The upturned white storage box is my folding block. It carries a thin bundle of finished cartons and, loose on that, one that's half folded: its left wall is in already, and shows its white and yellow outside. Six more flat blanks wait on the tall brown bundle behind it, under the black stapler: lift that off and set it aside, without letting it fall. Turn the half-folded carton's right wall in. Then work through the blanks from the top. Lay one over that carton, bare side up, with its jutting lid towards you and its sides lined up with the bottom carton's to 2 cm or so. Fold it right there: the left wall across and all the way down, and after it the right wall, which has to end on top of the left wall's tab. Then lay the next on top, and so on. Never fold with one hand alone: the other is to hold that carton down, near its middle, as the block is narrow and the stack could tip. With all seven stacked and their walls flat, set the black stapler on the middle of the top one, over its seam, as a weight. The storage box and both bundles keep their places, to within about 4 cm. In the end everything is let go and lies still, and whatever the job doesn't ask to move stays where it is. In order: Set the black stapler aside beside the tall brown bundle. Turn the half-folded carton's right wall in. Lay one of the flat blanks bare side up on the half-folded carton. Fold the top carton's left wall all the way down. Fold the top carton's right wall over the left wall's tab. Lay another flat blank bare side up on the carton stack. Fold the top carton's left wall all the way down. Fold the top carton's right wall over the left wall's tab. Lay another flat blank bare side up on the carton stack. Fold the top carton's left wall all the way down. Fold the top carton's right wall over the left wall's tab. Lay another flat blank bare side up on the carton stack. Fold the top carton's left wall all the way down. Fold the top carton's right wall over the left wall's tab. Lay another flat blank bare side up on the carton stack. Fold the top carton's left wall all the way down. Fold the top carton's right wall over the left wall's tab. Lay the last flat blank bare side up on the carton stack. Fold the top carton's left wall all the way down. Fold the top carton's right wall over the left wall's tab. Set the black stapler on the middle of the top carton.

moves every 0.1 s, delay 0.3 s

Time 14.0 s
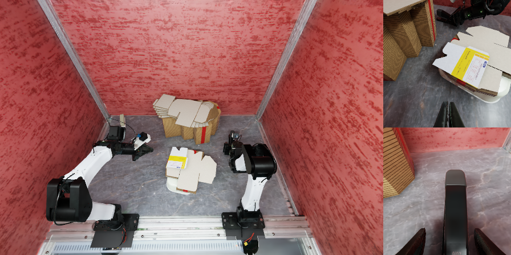C550 R566714403506544590600501493057 L451680364581552528532500405000

R467515417467486542489 L536511502499491505500
R468515417467485543483 L538511501499492504500
R466510417469484544488 L540510501500493504500
R466505417471484543483 L538514502501495503500
